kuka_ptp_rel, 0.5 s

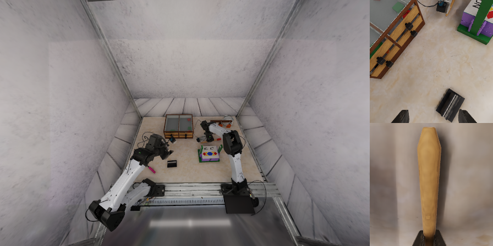R joints 22 130 101 -63 11 -80, 406 -182 20, 3 -20 -98, 98 19 -1, 10. L joints -26 54 58 -54 12 26, 218 162 236, 49 -46 -75, -79 -59 -15, 50. Camera -117 59 902, 65 -1 -76, -1 -100 0

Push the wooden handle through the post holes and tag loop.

R: PTP_REL {A1 -0.05, A2 -8.03, A3 3.13, A4 -5.23, A5 -4.27, A6 6.80}
R: GRIP(0.0)
L: GRIP(50.4)
